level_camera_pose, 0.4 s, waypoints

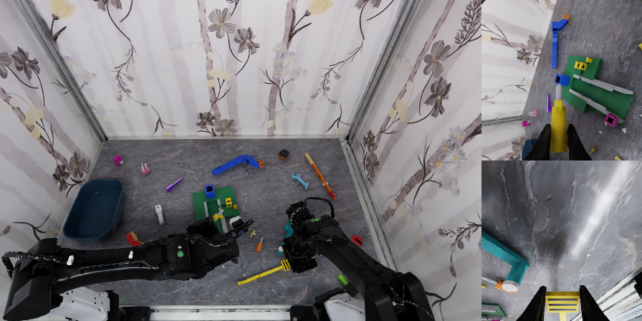R 154 845 280, -18 98 -3, 33 3 -94, 31. L -91 714 354, 8 52 85, 37 78 -51, 14. Camera 903, 0 77 64, 100 0 0
R538711320482598497533503406031 L477679338508552585537578449014

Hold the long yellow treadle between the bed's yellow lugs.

R556687339528595512541499409000 L486686339498552585578554469000
